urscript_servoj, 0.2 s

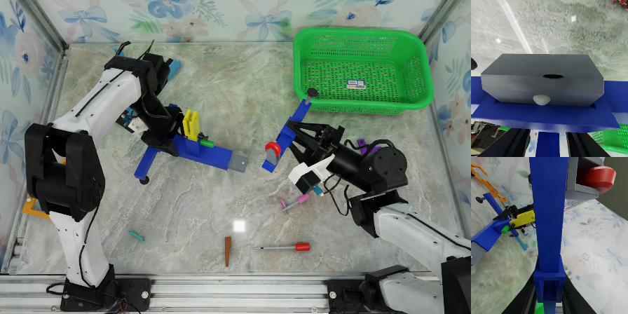R joints 15 76 23 62 -44 -62, 303 -103 258, 51 85 11, 27 -27 92, 30. L joints -14 122 100 -77 21 -85, 351 156 93, -22 -32 -92, 94 -32 -11, 47. Camera -2 0 844, 39 1 -92, 0 -100 -1
servoj([0.2681, 1.3212, 0.4003, 1.0817, -0.7626, -1.0869]) # right
rq_move(173) # right
servoj([-0.2427, 2.1215, 1.7489, -1.3376, 0.3714, -1.4776]) # left
rq_move(126) # left

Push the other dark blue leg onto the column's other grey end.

servoj([0.2570, 1.3206, 0.4079, 1.0155, -0.8156, -0.8682]) # right
rq_move(255) # right
servoj([-0.2418, 2.0523, 1.7537, -1.3688, 0.4561, -1.4628]) # left
rq_move(241) # left
